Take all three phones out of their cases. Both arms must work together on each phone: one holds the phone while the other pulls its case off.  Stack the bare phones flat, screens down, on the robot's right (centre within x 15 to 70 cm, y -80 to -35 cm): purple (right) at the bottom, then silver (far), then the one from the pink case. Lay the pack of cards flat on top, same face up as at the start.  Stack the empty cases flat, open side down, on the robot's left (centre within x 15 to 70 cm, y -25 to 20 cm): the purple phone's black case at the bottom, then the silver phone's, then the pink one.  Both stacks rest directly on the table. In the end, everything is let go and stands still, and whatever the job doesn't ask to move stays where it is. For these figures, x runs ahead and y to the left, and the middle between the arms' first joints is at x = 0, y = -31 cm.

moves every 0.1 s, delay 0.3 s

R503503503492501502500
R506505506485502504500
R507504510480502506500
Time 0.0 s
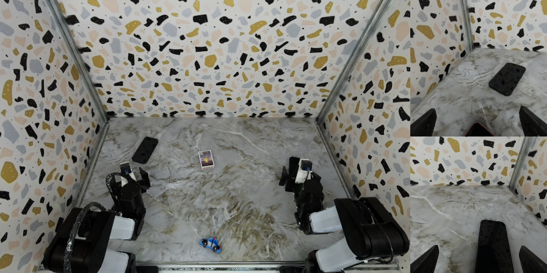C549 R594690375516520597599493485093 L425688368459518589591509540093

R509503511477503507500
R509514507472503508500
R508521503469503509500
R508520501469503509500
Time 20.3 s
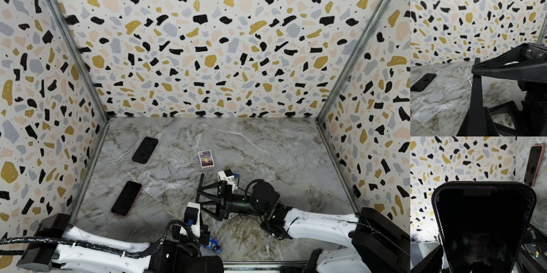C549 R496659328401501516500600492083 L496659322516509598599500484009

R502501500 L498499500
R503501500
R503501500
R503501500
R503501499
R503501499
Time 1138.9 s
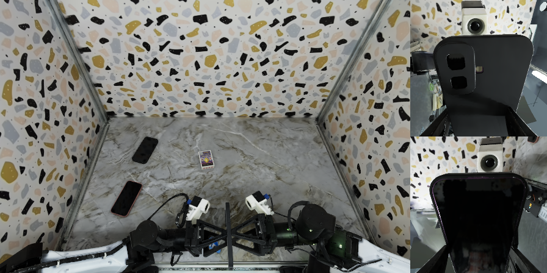C549 R517646295400508498508600498071 L516648295598479498479402499060

R500505500 L500496500
R500505500 L500496500
R500505500 L500496500
R500505500 L501497501
R500505500 L501497501
R500505500 L500496500
R500505500 L500495500
R500505500 L500496500
R500505500 L501496501
R500505500 L501496500
R500505500 L500496500
R500506500 L500495500
R500506500 L500496500
R500506500 L501497501
R500506500 L501496501
R500506500 L500496500
R500505500 L500495500
R500505500 L500496500
R500505500 L501497501
R500505500 L500496500
R500505500 L500496500
R500506500 L500495500
R500505500 L501496501
R500505500 L501496501
R500506500 L500496500
R500506500 L500495500
R500506500 L500495500
R500506500 L500496500
R500506500 L500495500
R500506500 L501496500
R500506500 L501497501
R500506500 L501496501
R500506500 L500495500
R500506500 L500495500
R500506500 L500495500
R500506500 L501496501
R500506500 L501496501
R500506500 L500496500
R500506500 L500495500
R500506500 L500495500
R500506500 L501496501
R500506500 L501495500
R500506500 L501495500
R500506500 L501495500
R500506500 L500495500
R500506500 L500494500
R500505500 L500494500
R500506500 L501495500
R500506500 L501495500
R500506500 L500494500
R500506500 L500494500
R500506500 L500494500
R500506500 L501495500
R500506500 L501495500
R500506500 L501495500
R500506500 L500494500
R500506500 L500494500
R500506500 L501495500
R500506500 L501496500
R500506500 L501495500
R500506500 L500494500
R500506500 L500494500
R500506500 L500494500
R500506500 L500494500
R500506500 L500494500
R500506500 L500494500
R500506500 L501495500
R500506500 L501496500
R500506500 L501496501
R500506500 L501495500
R500506500 L500494500
R500506500 L500494500
R500506500 L500494500
R500506500 L501495500
R500506500 L501495500
R500506500 L501495500
R500506500 L500494500
R500506500 L500494500
R500506499 L500494500
R500506499 L501495500
R500506500 L500494500
R500506500 L501495500
R500506500 L500494500
R500506500 L501495500
R500506500 L500495500
R500507500 L501495500
R500507500 L500495500
R500506500 L501495500
R500506500499500497500 L500495500
R500506500499500497500 L501495500
R500506500499500497500 L500494500
R500506500499500497500 L500494500
R500506500499500497500 L500494500
R500506500499500497500 L501495500
R500506500499500497500 L501495500
R500506500499500497500 L501495500
R500506500499500497500 L500495500
R500506500499500497500 L500495500
R500506500499500497500 L500494500
R500506500499500497500 L501495500
R500506500499500497500 L501495500
R500507500499500497500 L501495500
R500507500499500497500 L500494500
R500507499499500497500 L500494500
R500507499499500497500 L500494500
R500507500499500497500 L501495500
R500507500499500497500 L500495500
R500507499499500497500 L500494500
R500507499499500497500 L500494500
R500507500499500497500 L501495500
R500507500499500497500 L501495500
R500507499499500497500 L501495500
R500507499499500497500 L500494500
R500507500499500497500 L500494500
R500507500499500497500 L500494500
R500507499499500497500 L501495500
R500507499499500497500 L501496500
R500507500499500497500 L501495500
R500507500499500497500 L500495500
R500507499499500497500 L500494500
R500507499499500497500 L501495500
R500507499499500497500 L501495500
R500507500499500497500 L501495500
R500507500499500497500 L500494500
R500507499499500497500 L500494500
R500507499499500497500 L500494500
R500507500499500497500 L501495500
R500507500499500497500 L501496500
R500507499499500497500 L501496500
R500507499499500497500 L501495500
R500507499499500497500 L500495500
R500507499499500497500 L501494500
R500507499499500497500 L501494500
R500507500499500497500 L501494500
R500507500499500497500 L500493500
R500507499499500497500 L500493500
R500507499499500497500 L501494500
R500507500499500497500 L501494500
R500507499499500497500 L501493500
R500507499499500497500 L500493500
R500507500499500497500 L500493500
R500507500499500497500 L500493500
R500507499499500497500 L501493500
R500507499499500497500 L501493500
R500507499499500497500 L500493500
R500507500499500497500 L500493500
R500507499499500497500 L500493500
R500507499499500497500 L501494500
R500507500499500497500 L501494500
R500507500499500497500 L501493500
R500508499499500497500 L500493500
R500508499499500497500 L500493500
R500507500499500497500 L500493500
R500507499499500497500 L501493500
R500507499499500497500 L501494500
R500507499499500497500 L500493500
R500507499499500497500 L500493500
R500507500499500497500 L500493500
R500507500499500497500 L501494500
R500507499499500497500 L501493500
R500507499499500497500 L500493500
R500507499499500497500 L500493500
R500508500499500497500 L500493500
R500508499499500497500 L501494500
R500508499499500497500 L501493500
R500507499499500497500 L500493500
R500507499499500497500 L500492500
R500507499499500497500 L500493500
R500507499499500497500 L501494500
R500507499499500497500 L501494500
R500507499499500497500 L500493500
R500507499499500497500 L500492500
R500507499499500497500 L500492500
R500507499499500497500 L501494500
R500507499499500497500 L501493500
R500507499499500497500 L501493500
R500507499499500497500 L500492500
R500507499499500497500 L500493500
R500508499499500497500 L500493500
R500508499499500497500 L500493500
R500508499499500497500 L500493500
R500508499499500497500 L501493500
R500507499499500497500 L501494500
R500507499499500497500 L501494500
R500507499499500497500 L500493500
R500507499499500497500 L500492500
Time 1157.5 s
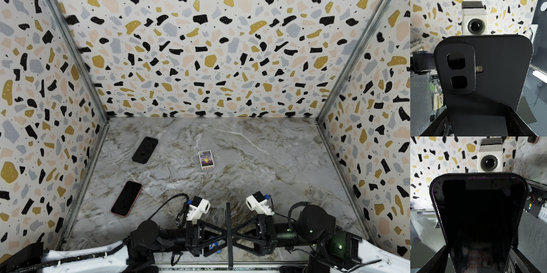C549 R517646295400507498507600498071 L516649295598479498479402499060

R500507499499500497500 L500492500
R500507499499500497500 L501493500
R499507499499500497500 L501493500
R500507499499500497500 L500493500
R500507499499500497500 L500493500
R500507499499500497500 L500493500
R500507499499500497500 L501494500
R500507499499500497500 L501493500
R500508499499500497500 L501493500
R500508499499500497500 L500493500
R500508499499500497500 L500492500
R499508499499500497500 L500493500
R499508499499500497500 L500493500
R500508499499500497500 L501493500
R500507499499500497500 L501493500
R499508499499500497500 L501493500
R499507499499499497500 L500493500
R499508499499500497500 L500493500
R499508499499500497500 L500493500
R499507499499500497500 L500493500
R500507499499500497500 L500493500
R500508499499500497500 L501494500
R499508499499500497500 L501494500
R500508499499500497500 L501493500
R500508499499500497500 L500492500
R499508499499499497500 L500492500
R499508499499499497500 L500493500
R499508499499499497500 L501493500
R499508500499500497500 L501494500
R499508500499500497500 L501494500
R499508500499500497500 L500493500
R499508499499500497500 L500492500
R499508499499500497500 L500492500
R499508499499499497500 L500493500
R499508499499499497500 L501493500
R499508499499499497500 L501493500
R499508500499500497500 L501494500
R499508500499500497500 L500493500
R499507500499500497500 L500493500
R499506500499500497500 L500493500
R499505499499500497500 L500493500
R499505499499499497500 L500493500
R499504499499499497500 L500493500
R499503499499499497500 L501494500
R499503500499500497500 L501494500
R499503500499500497500 L501494500
R499503500499500497500 L500493500
R499503500499500497500 L500493500
R499503500499500497500 L500493500
R499503499499500497500 L501493500
R499503499499499497500 L501493500
R499503499499499497500 L501493500
R499503499499499497500 L500493500
R499503500499500497500 L500493500
R499503500499500497500 L500493500
R499503500499500497500 L501493500
R499503500499500497500 L500493500
R499503500499500497500 L500493500
R499503499499500497500 L500493500
R499503499499499497500 L500494500
R499503499499499497500 L500494500
R499503499499499497500 L500494500
R499503500499500497500 L500495500
R499503500499500497500 L500495500
R499503500499500497500 L500495500
R499503500499500497500 L500495500
R499503500499500497500 L500495500
R499503499499500497500 L500495500
R499503499499499497500 L501495500
R499503499499499497500 L500495500
R499503499499499497500 L500495500
R499503500499500497500 L500495500
R499503500499500497500 L500495500
R499503500499500497500 L500495500
R499503500499500497500 L500495500
R499503500499500497500 L500495500
R499503499499500497500 L500495500
R499503499499499497500 L500495500
R499503499499499497500 L500495500
R499503499499499497500 L500495500
R499503500499500497500 L500495500
R499503500499500497500 L500495500
R499503500499500497500 L500495500
R499503500499500497500 L500495500
R499503499499500497500 L500495500
R499503499499500497500 L500495500
R499503499499499497500 L500495500
R499503499499499497500 L499495500
R499503499499499497500 L499495500
R499503500499500497500 L499495500
R499503500499500497500 L499495500
R499503500499500497500 L499495500
R499503500499500497500 L499495500
R499503500499500497500 L499495500
R499503499499500497500 L499495500
R499503499499499497500 L499495500
R499503499499499497500 L499495500
R499503499499499497500 L499495500
R499503500499500497500 L499495500
R499503500499500497500 L499495500
R499503500499500497500 L499495500
R499503500499500497500 L499495500
R499503500499500497500 L499495500
R499503499499500497500 L498495500
R499503499499499497500 L498495500
R499503499499499497500 L498495500
R499503499499499497500 L498496500
R499503500499500497500 L499496500
R499503500499500497500 L499496500
R500504500 L499496500
R500504499 L499497500
